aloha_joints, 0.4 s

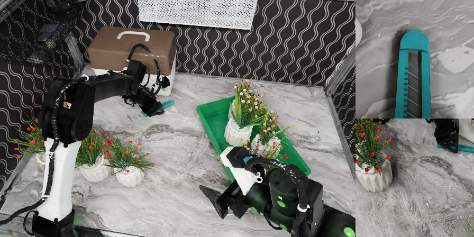R joints 56 35 33 -22 3 1, 162 -85 220, 55 72 -42, 80 -60 1, 99. L joints -11 132 97 -28 22 34, 516 147 19, 35 -43 -83, -77 -64 1, 61. Camera -75 -21 720, 61 9 -79, 14 -99 0
[-0.190, 2.304, 1.690, -0.484, 0.378, 0.597, 0.61, 0.977, 0.618, 0.578, -0.389, 0.048, 0.009, 0.99]

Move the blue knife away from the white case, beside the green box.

[-0.190, 2.304, 1.690, -0.484, 0.378, 0.597, 0.60, 0.950, 0.568, 0.618, -0.424, 0.022, 0.006, 1.00]
